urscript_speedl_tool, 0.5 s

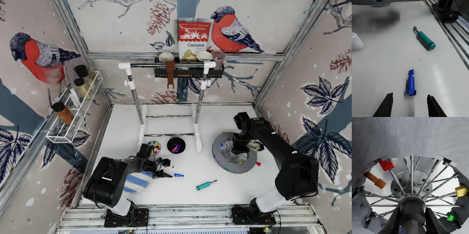R 340 764 395, -1 100 1, -14 1 -99, 32. L -15 840 299, 88 47 -6, -7 1 -100, 43. Camera 894, 1 77 63, 100 -1 0

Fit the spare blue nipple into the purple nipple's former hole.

speedl(in_tool([0.000, 0.000, 0.000, 0.00, 0.00, 0.00]), a=5) # right
rq_move(255) # right
speedl(in_tool([-0.028, 0.002, 0.039, -0.01, 0.01, -0.01]), a=5) # left
rq_move(157) # left
